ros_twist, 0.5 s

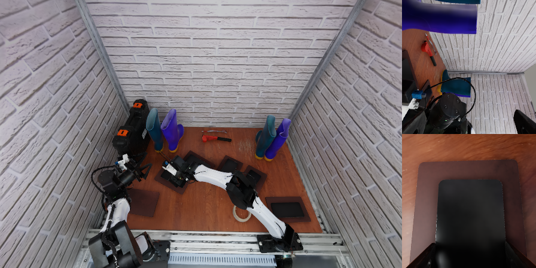R 361 202 25, 29 48 -83, 86 -51 0, 73. L 340 305 257, 76 -65 -1, 3 2 100, 93. Camera -78 74 936, 64 -4 -77, -6 -100 1

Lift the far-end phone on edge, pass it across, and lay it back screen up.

right_twist: {linear: {x: 0.000, y: 0.002, z: -0.001}, angular: {x: 0.01, y: 0.00, z: 0.01}}
right_gripper: {position: 0.086}
left_twist: {linear: {x: 0.000, y: 0.000, z: 0.000}, angular: {x: 0.00, y: 0.00, z: 0.00}}
left_gripper: {position: 0.094}
